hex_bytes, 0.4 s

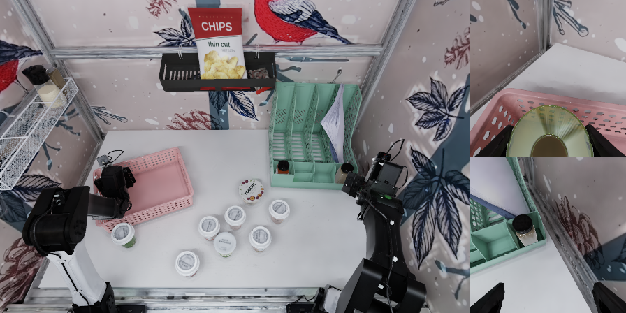R 410 689 457, 33 67 66, 89 0 -45, 84. L -463 795 584, -48 38 79, 86 0 52, 70. Camera 875, 0 76 64, 100 1 0

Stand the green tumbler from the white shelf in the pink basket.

80080080080080080000F8048048047F5808800000
